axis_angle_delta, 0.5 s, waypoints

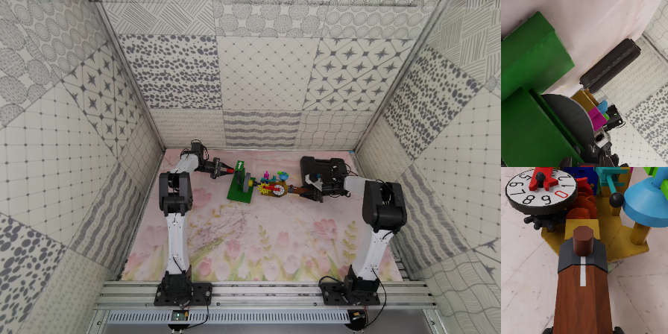R 408 -189 69, 18 87 -46, 98 -20 0, 32. L 510 162 99, 12 -91 -40, 74 -19 64, 20. Camera -116 76 888, 64 -1 -77, 0 -100 2

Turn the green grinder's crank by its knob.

right position: 0.0 0.0 0.0; gripper: 0.0
left position: -1.3 0.2 -1.7; rotation: 0.06 1.00 -0.07 0.9; gripper: 0.0
